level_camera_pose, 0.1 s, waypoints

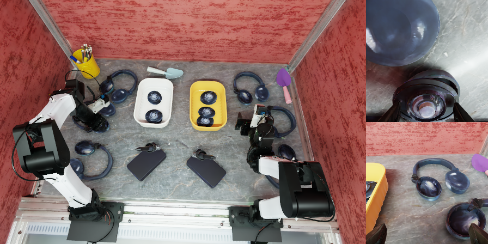R 298 805 410, 6 34 94, 100 -1 -6, 90. L -371 861 394, 9 99 6, 84 -5 -54, 59. Camera 901, 1 90 43, 100 -1 0
R575701353506534594600499494090 L407715349509599506584495446059

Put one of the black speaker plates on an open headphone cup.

L407710349509599506584496446061
